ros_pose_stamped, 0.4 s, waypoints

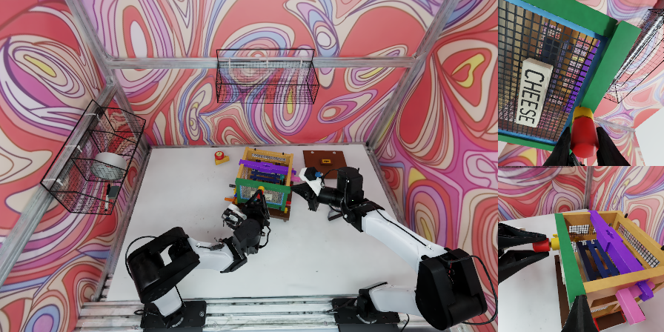R 335 -95 222, 47 82 -32, 88 -47 7, 0. L 321 21 205, 97 -23 -1, 9 35 93, 23. Camera -119 63 905, 63 -1 -77, -2 -100 -1
right_pose: {position: {x: 0.3350, y: -0.0949, z: 0.2219}, orientation: {x: -0.686, y: -0.435, z: -0.515, w: 0.275}}
right_gripper: {position: 0.0000}
left_pose: {position: {x: 0.3208, y: 0.0206, z: 0.2049}, orientation: {x: 0.466, y: 0.537, z: 0.326, w: 0.623}}
left_gripper: {position: 0.0226}

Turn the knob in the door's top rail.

right_pose: {position: {x: 0.3291, y: -0.0908, z: 0.2111}, orientation: {x: -0.696, y: -0.436, z: -0.495, w: 0.283}}
left_pose: {position: {x: 0.3228, y: 0.0285, z: 0.2049}, orientation: {x: 0.458, y: 0.544, z: 0.337, w: 0.617}}
left_gripper: {position: 0.0159}
